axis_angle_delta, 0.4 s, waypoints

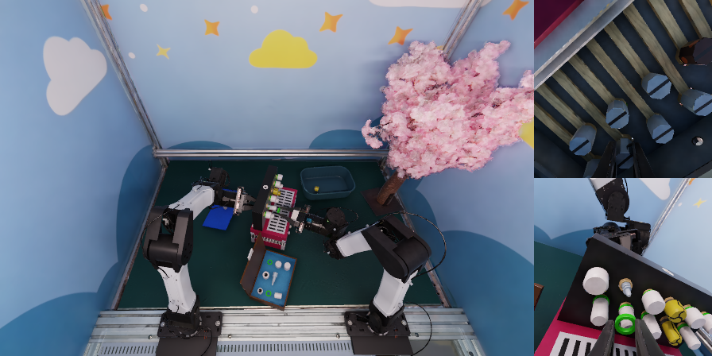R 320 0 186, 37 93 7, 81 -36 47, 20. L 343 79 198, -11 -98 -15, 77 -17 61, 15. Camera -131 65 903, 65 -1 -76, -1 -100 1

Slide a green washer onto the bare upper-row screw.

right position: 0.2 1.2 1.2; rotation: 0.66 -0.75 0.06 3.2; gripper: 1.3
left position: 0.0 0.0 0.0; rotation: 0.60 0.61 0.51 0.5; gripper: 1.0
